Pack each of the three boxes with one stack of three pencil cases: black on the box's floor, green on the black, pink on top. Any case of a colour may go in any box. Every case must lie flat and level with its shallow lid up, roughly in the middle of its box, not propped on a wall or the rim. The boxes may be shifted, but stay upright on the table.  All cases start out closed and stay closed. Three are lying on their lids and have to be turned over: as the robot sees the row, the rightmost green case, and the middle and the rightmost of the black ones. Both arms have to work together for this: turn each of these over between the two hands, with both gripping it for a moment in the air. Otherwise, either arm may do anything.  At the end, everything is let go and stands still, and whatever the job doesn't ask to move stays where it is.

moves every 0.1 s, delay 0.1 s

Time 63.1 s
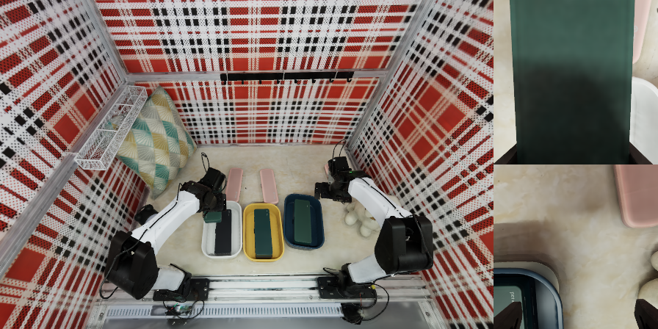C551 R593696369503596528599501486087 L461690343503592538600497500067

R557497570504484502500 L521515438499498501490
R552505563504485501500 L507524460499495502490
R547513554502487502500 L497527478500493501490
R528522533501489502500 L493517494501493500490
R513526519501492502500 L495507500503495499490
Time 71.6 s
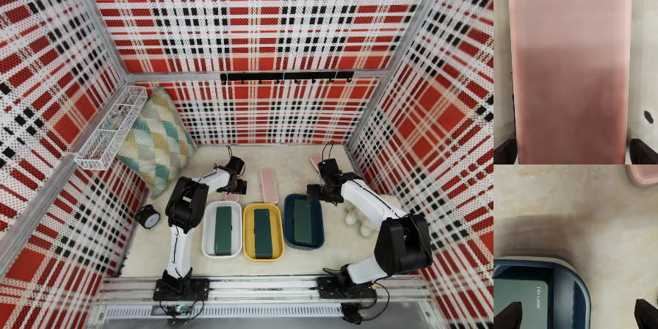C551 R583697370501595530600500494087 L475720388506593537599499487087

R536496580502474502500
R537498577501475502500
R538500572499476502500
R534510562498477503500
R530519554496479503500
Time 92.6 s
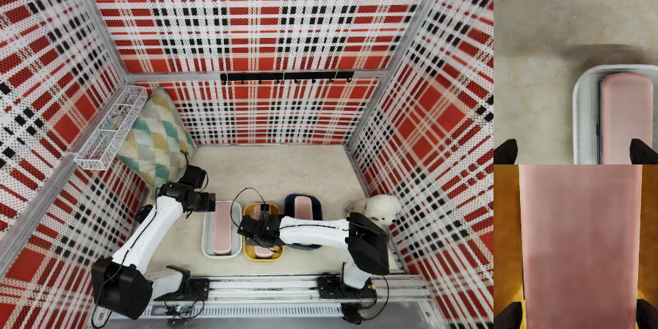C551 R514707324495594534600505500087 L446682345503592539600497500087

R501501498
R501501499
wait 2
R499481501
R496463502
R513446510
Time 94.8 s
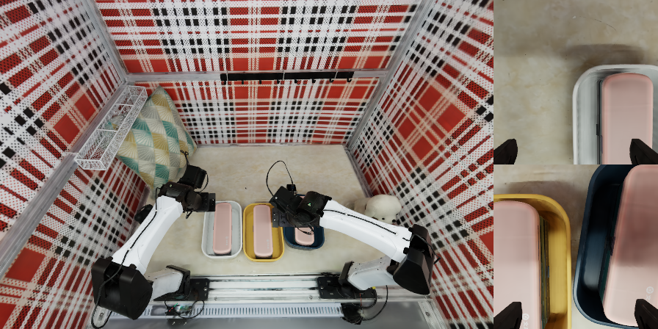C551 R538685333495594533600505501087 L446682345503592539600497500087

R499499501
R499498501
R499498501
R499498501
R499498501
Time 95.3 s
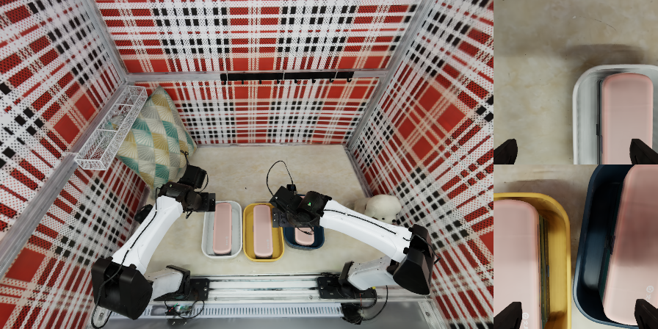C551 R538685333495594533600505501087 L446682345503592539600497500087

R499499501
hold
hold
hold
hold
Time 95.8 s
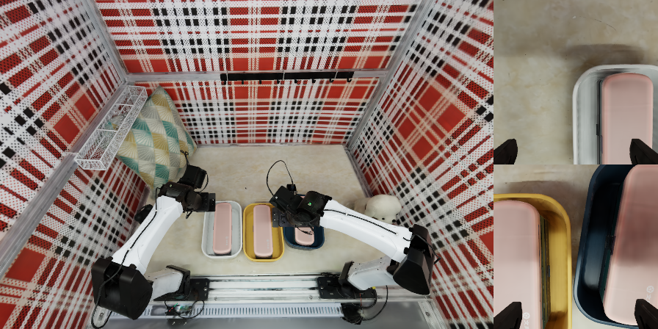C551 R538685333494594533600506501087 L446682345503592539600497500087

hold
hold
hold
hold
hold
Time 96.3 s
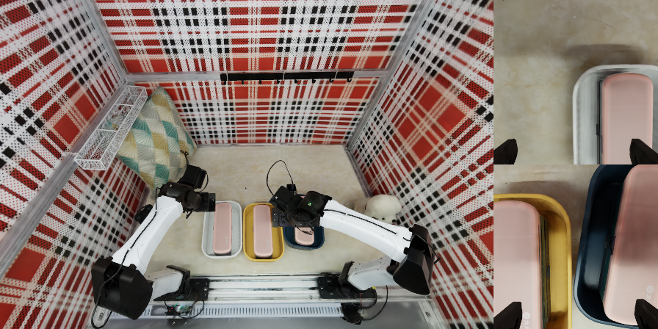C551 R538685333494594533600506501087 L446682345503592539600497500087

done
